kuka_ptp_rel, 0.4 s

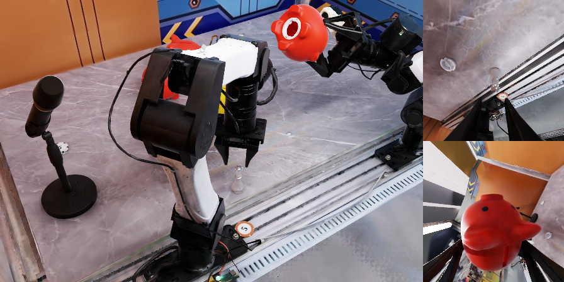R joints 26 55 6 75 -41 90, 176 -93 270, 31 89 33, 40 20 -89, 94. L joints -56 75 56 -73 2 -13, 107 145 96, -2 4 -100, -67 -74 -1, 39. Camera -416 520 712, 64 -39 -66, -52 -86 0

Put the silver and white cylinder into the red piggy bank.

R: GRIP(53.1)
L: PTP_REL {A1 0.01, A2 0.29, A3 0.25, A4 -0.25, A5 0.00, A6 0.00}
L: GRIP(40.2)
